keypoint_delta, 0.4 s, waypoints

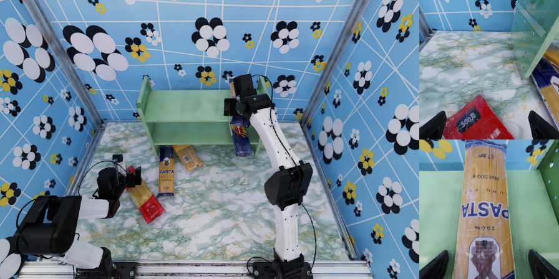R 125 590 656, 3 69 73, 100 -2 -3, 92. L -354 802 497, 0 43 90, 100 -2 1, 93. Camera 886, 0 77 64, 100 0 0

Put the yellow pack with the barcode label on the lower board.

R456490375474490495483490521 L500500500
